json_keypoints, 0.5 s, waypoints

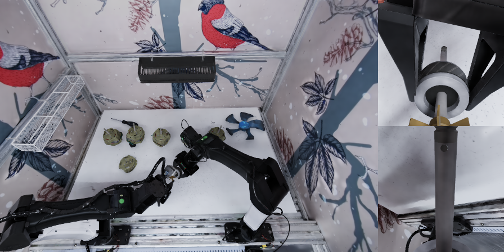R 214 0 155, -19 60 -78, -71 -63 -32, 44. L 175 32 169, 69 -45 -57, -63 -76 -17, 32. Camera -121 -56 880, 64 0 -77, -2 -100 -1
{"right": {"points": [236.4, -72.1, 248.3, 236.5, 20.4, 165.4, 191.3, -19.9, 145.0]}, "left": {"points": [92.3, 85.5, 236.9, 159.0, 12.3, 164.4, 191.6, 51.6, 173.1]}}

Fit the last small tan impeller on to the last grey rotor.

{"right": {"points": [231.2, -68.6, 251.7, 212.3, 12.6, 164.9, 198.4, -0.2, 158.3]}, "left": {"points": [101.3, 78.4, 229.0, 171.6, 8.6, 158.2, 197.7, 40.3, 165.1]}}
